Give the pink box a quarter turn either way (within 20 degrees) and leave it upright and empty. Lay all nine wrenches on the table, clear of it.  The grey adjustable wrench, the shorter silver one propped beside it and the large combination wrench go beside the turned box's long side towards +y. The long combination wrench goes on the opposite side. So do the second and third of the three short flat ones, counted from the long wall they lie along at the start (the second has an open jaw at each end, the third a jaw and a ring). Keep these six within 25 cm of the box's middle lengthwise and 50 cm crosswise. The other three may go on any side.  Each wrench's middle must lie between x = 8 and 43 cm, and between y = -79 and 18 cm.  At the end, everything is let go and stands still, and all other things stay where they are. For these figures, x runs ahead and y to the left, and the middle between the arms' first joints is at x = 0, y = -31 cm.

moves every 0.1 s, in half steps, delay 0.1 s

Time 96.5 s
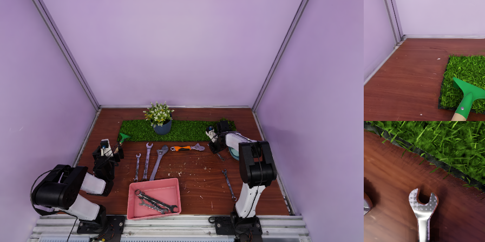C550 R541721379483593532588500547010 L397694369473514595596512526093

R503504507505502505491
R504504503
R504504501
R504504501
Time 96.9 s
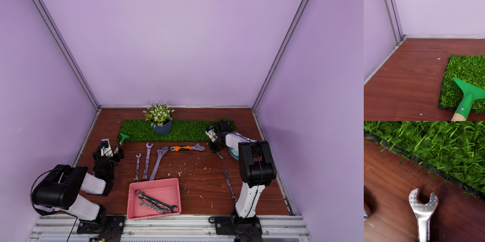C550 R541721380482592534588500547010 L397694369473514595596512526093

R504504499
R504502499
R505502497
R505502495
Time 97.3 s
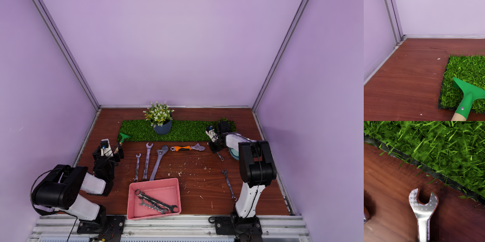C550 R541721381481592535588500547010 L397694369473514595596512526093

R505502495
R505502495
R505502495
R503500494
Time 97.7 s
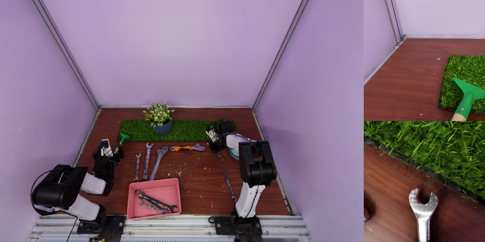C550 R541721381480591536588501547010 L397694369473514595596512526093

R503500494
R503500494498500500520
R503500496498500500520
R500498498500500500516
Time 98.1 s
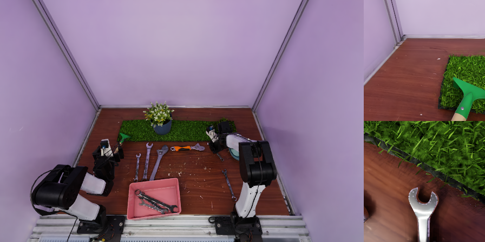C550 R541722379480592533588502547028 L397694369473514595596512526093

R501492508
R501492508
R501492508
R493464507504498499500
R487436506
R469422488504490499500
